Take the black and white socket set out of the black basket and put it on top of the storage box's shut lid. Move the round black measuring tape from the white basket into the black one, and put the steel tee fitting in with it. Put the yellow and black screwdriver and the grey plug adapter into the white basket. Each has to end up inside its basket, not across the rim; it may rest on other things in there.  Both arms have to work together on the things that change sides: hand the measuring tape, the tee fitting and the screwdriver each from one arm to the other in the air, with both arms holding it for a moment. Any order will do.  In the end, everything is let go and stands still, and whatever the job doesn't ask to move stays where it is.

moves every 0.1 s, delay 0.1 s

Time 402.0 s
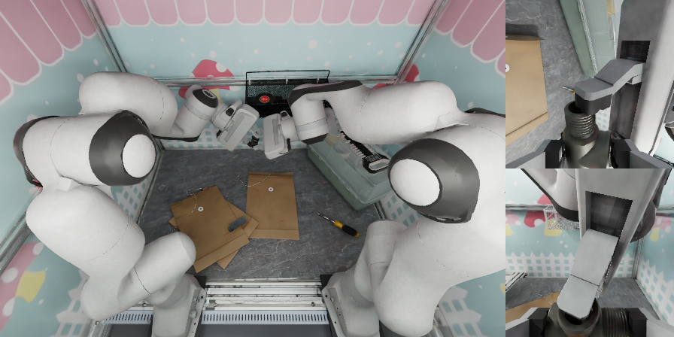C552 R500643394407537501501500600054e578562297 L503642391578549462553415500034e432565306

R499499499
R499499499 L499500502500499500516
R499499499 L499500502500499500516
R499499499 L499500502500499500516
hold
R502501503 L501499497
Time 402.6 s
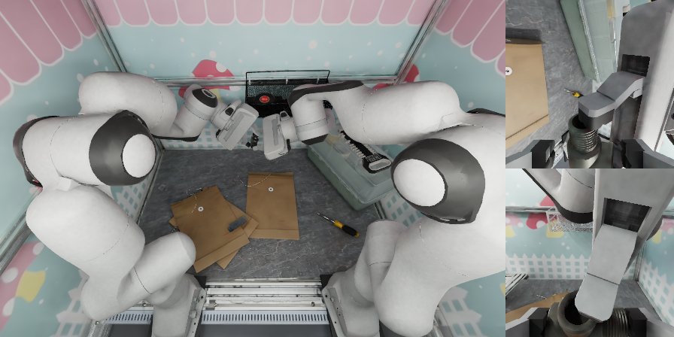C552 R500643393407536500500500600054e579562297 L502642392579550464554416500049e432565307

R502503505 L502499496
R502504505 L502499496
R502504505 L493494500
R502504505 L484488504
R507497504498504496490 L473485508498498500500
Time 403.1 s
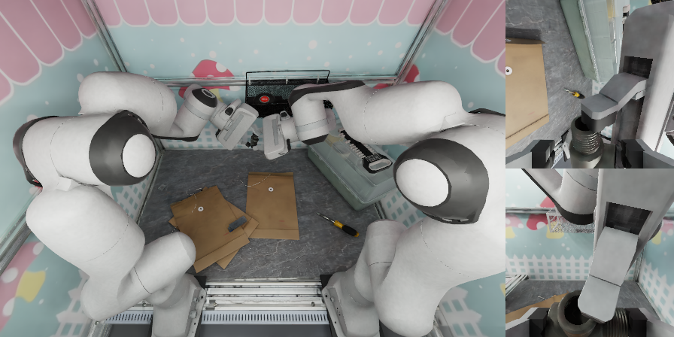C552 R500642393407536500500500600054e580562297 L502641392579550464553415500049e432565307

R513490503497507495490 L464484510497495502500
R521478500494512493490 L470495501495490505500
R527466494491515493490 L480506491493486508500
R523466490492511496490 L490509485495488508500
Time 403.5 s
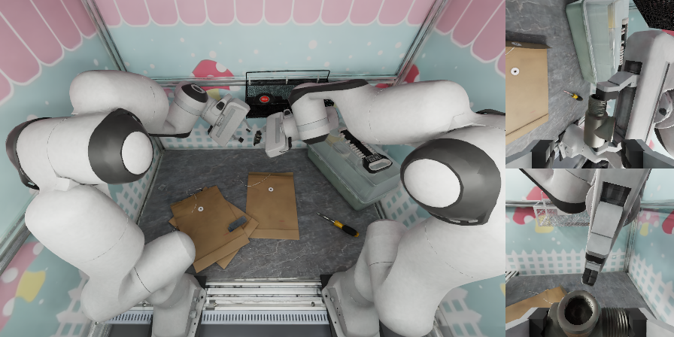C552 R504642396410543508510501600054e584561295 L494639396581548467553416508049e431565306

R527461487492512497490 L496514480495485509500
R531462488492514496490 L497517479495482511500
R527470489493512496490 L497515481496484510500
R527468489493514495490 L496517480496482511500
